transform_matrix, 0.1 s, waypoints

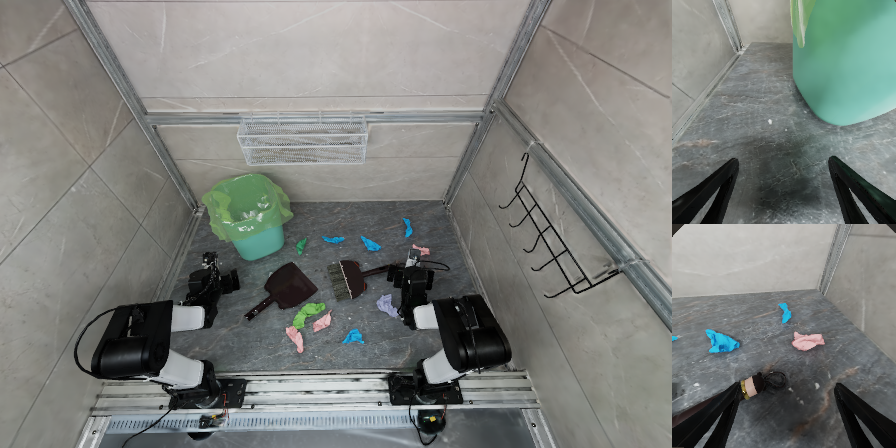R 365 -319 79, 90 -22 -39, -22 -97 5, 95. L 358 350 55, 84 14 -53, 16 -99 -1, 96. Camera -121 -51 902, 64 -1 -77, -1 -100 0
right matrix: 0.388 -0.219 0.895 0.365 -0.040 -0.974 -0.221 -0.319 0.921 0.050 -0.387 0.079; gripper: 0.095
left matrix: 0.522 0.162 0.837 0.358 0.074 -0.987 0.144 0.350 0.849 -0.013 -0.528 0.055; gripper: 0.096

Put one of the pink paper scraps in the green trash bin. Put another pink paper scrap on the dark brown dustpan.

right matrix: 0.438 -0.262 0.860 0.372 -0.119 -0.965 -0.234 -0.321 0.891 0.000 -0.454 0.078
left matrix: 0.522 0.162 0.837 0.344 0.074 -0.987 0.144 0.331 0.849 -0.013 -0.528 0.065
